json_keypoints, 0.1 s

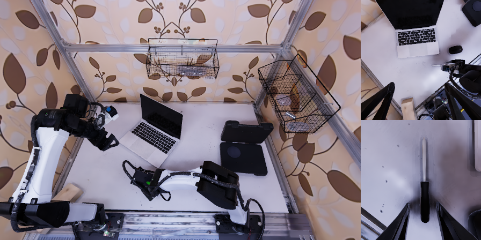R 144 87 17, 23 22 -95, 73 -69 1, 47. L 264 246 293, 34 -30 -89, -65 -76 1, 93. Camera -130 -58 888, 63 2 -77, 1 -100 -1
{"right": {"points": [116.7, 60.2, 130.7, 119.7, 109.9, 16.5, 168.3, 64.2, 17.4]}, "left": {"points": [222.6, 281.8, 400.3, 227.2, 203.1, 293.8, 300.0, 288.9, 293.0]}}

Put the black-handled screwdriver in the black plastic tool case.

{"right": {"points": [120.9, 60.8, 123.2, 124.4, 111.4, 9.5, 172.5, 65.9, 10.0]}, "left": {"points": [222.5, 281.8, 400.3, 227.0, 202.9, 293.9, 299.8, 288.8, 292.8]}}
